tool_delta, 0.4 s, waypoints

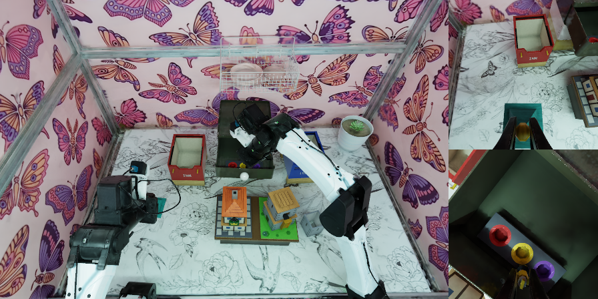R 68 698 528, -23 93 30, 79 0 61, 14. L -214 632 354, 9 66 74, 99 1 -12, 13. Camera 906, -1 77 64, 100 1 0

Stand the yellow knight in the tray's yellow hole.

R509499514500505500486 L500500500500500500494
